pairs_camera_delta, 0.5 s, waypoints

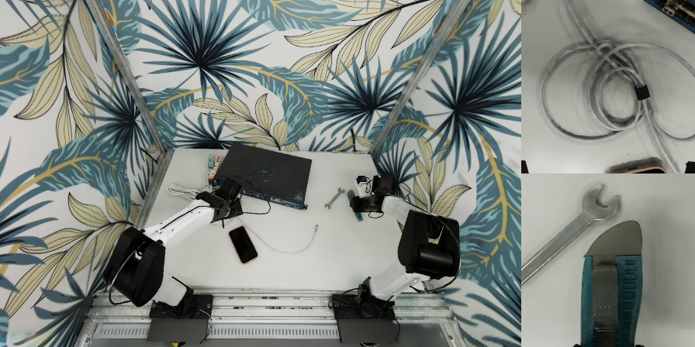R 413 135 947, -7 16 98, 100 -3 7, 31. L -146 150 857, -10 21 97, 96 -24 15, 92. Camera 875, 2 -63 -78

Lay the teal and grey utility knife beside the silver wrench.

R: position x=+35 y=+9 z=+46 rotation rx=-0.9 ry=+8.6 rz=+9.8 grip=-6 | L: position x=+28 y=+32 z=-11 rotation rx=-16.5 ry=-1.3 rz=-7.8
